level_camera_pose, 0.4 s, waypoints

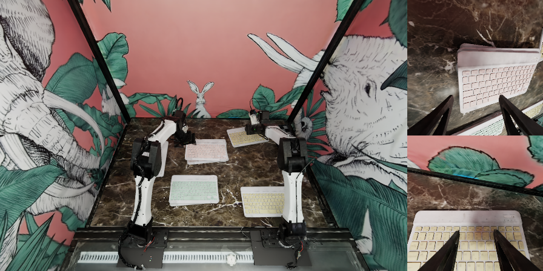R 315 822 752, -15 72 67, 98 0 22, 57. L -77 800 597, 34 93 14, 94 -34 2, 78. Camera 869, 1 77 64, 100 -1 0
R579705438485572567598500522057 L481700399534593514594466502078

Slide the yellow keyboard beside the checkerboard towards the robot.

R578706443485572567598500521057 L481699399533593514594466502077
